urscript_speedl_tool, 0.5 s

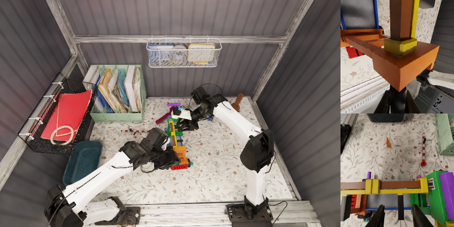R 47 686 465, -70 70 -10, -10 3 99, 36. L 27 691 282, 67 74 10, 73 -67 10, 17. Camera 894, 0 78 63, 100 0 0

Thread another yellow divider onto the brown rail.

speedl(in_tool([0.014, -0.011, -0.063, 0.00, -0.11, 0.14]), a=5) # right
rq_move(150) # right
speedl(in_tool([0.004, -0.001, -0.001, 0.01, 0.04, -0.01]), a=5) # left
rq_move(255) # left
